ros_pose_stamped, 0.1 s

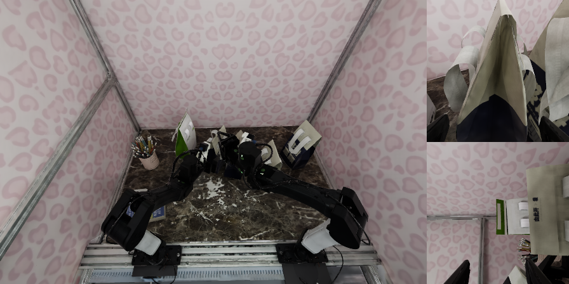R 375 29 324, 86 51 -9, -5 -9 -99, 53. L 397 75 188, 84 -49 -23, -51 -86 0, 88. Camera -110 57 893, 64 0 -77, -1 -100 -1
right_pose: {position: {x: 0.3752, y: 0.0293, z: 0.3243}, orientation: {x: -0.649, y: 0.351, z: -0.348, w: 0.578}}
right_gripper: {position: 0.0531}
left_pose: {position: {x: 0.3972, y: 0.0752, z: 0.1877}, orientation: {x: 0.755, y: -0.206, z: 0.600, w: 0.163}}
left_gripper: {position: 0.0885}

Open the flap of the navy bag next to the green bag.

right_pose: {position: {x: 0.3752, y: 0.0293, z: 0.3245}, orientation: {x: -0.649, y: 0.351, z: -0.348, w: 0.578}}
right_gripper: {position: 0.0536}
left_pose: {position: {x: 0.4028, y: 0.0723, z: 0.1944}, orientation: {x: 0.746, y: -0.203, z: 0.611, w: 0.167}}
left_gripper: {position: 0.0772}
